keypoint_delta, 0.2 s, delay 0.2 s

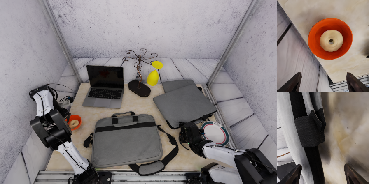R 288 830 414, -8 64 76, 8 77 -64, 72. L -464 737 432, -2 100 -1, 90 1 -43, 75. Camera 876, 1 75 66, 100 -1 0

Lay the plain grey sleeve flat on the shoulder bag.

R498503523494469508492482526 L500500500505500499497500502
